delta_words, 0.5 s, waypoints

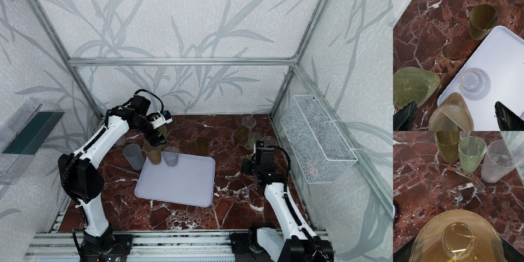R 265 747 420, 9 73 68, 99 0 -13, 81. L -169 676 531, 43 86 27, 50 2 -86, 95. Camera 883, 0 77 64, 100 0 0

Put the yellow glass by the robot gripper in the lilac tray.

R left 170 down 8 near 67 tipaway 2 ccw 40 close 7 L right 128 down 53 away 16 tipaway 8 ccw 18 tipright 11 open 1
